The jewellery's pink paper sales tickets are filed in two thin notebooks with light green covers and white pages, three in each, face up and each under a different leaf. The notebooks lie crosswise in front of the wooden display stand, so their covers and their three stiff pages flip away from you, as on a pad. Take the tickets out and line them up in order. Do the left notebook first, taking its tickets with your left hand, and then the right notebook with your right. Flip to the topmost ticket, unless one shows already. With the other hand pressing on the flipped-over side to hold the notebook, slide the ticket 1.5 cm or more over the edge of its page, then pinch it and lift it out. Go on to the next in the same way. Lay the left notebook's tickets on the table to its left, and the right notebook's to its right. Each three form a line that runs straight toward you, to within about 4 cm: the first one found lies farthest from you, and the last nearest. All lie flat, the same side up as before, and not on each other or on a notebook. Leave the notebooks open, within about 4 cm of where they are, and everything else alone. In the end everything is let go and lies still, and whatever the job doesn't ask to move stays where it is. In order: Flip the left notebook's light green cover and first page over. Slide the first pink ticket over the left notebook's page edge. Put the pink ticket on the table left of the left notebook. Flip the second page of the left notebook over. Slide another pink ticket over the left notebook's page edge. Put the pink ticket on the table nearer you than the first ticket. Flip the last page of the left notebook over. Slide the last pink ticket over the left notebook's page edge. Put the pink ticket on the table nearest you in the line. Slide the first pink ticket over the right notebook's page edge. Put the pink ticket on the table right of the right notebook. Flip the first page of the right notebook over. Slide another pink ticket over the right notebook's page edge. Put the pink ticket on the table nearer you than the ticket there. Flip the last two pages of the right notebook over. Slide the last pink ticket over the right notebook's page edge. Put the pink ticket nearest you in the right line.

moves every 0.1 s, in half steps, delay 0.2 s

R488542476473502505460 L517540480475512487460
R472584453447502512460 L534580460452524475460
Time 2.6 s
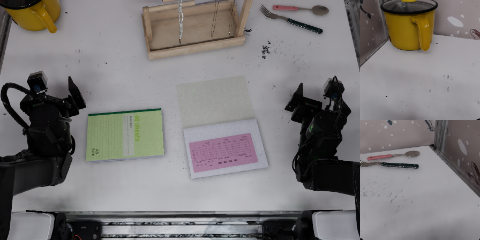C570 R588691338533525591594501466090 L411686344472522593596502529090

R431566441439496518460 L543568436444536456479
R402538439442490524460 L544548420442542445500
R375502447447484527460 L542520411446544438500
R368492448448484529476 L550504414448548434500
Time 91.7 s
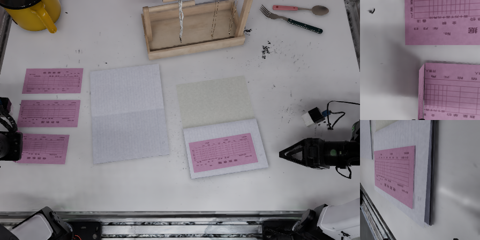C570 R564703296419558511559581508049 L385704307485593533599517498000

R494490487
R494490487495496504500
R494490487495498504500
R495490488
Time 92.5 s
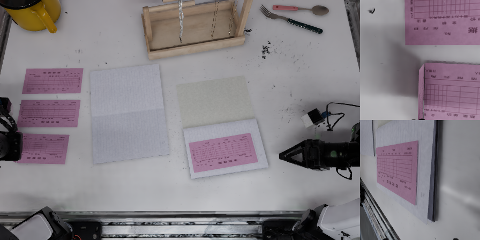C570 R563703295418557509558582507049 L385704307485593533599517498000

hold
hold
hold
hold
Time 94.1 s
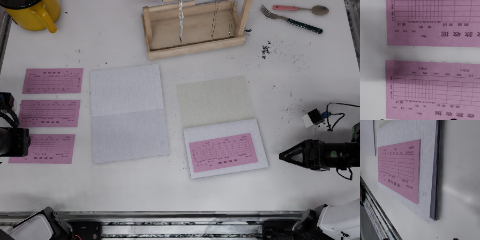C570 R563702295418557509557582507049 L393700308494595531600506500049

L667472559497484442500
L670476559496484440500
L671476561496484440500
L673478562497484439500
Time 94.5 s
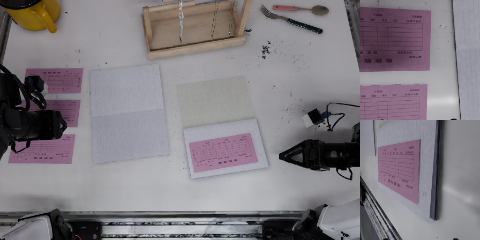C570 R563702295418557509558582507049 L423695318521593531598478499049

L674476569502484438500
L676476572503484436500
L680474574505486435500
R498498507494506500500 L683472574505488435500
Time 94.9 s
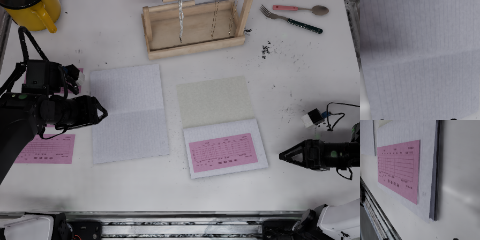C570 R563702295418557509558581507049 L446695324542586528589455502049

R496496514492512499500 L685470573506490434500
R479484534491522489500 L677480564503492439500
R458474552493528480500 L670486559503492445500
R424474555500532466500 L648504558503494458500
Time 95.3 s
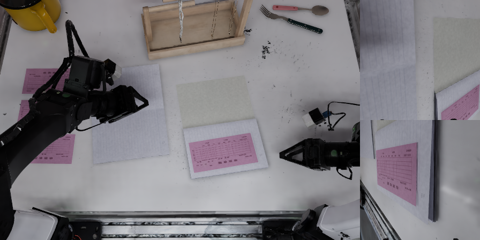C570 R563702296420559511559581503049 L474696331564572528574433506049

R408484556503538458500 L630518559504494470500
R385500538506536455500 L608522560507496481500
R374506535509534452500 L592524558509498487500
R359506532513530454500 L566522546511496491500
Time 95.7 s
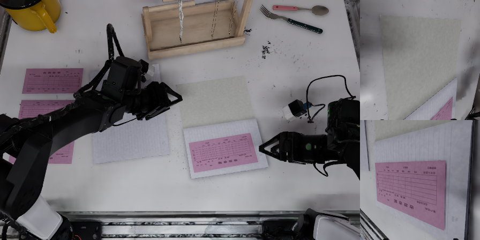C570 R548698298433572515574568505049 L496702336574562525562422509049

R351504536516528457500 L544522536509496492500
R351504542520524465500 L525522526512496492500
R346502548522520473500 L521522524513496491500
R366506547521518482500 L508542509512498492500
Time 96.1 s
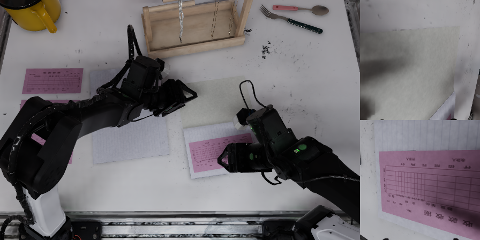C570 R520702292455589512589544512049 L505708341577559525559420508049

R385510541518514487500 L494566490506498498500
R416504538516512494500 L485576479498498501500
R435500532514510498500 L482580473492496507500
R458494528513508502500 L482580473488496510500
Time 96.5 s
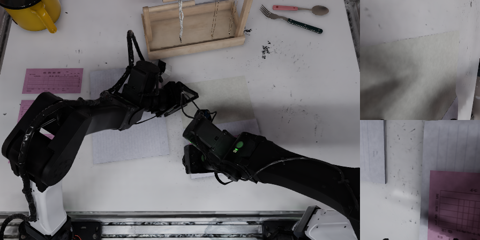C570 R502706294466593516594532513049 L506710342580553528554416502049

R470492526511508504500 L481580472483496514500
R477490525510506505500 L478580471480494517500
R477490522510504505500 L478580471480494517500
R477490522510504505500 L478580471480494517500
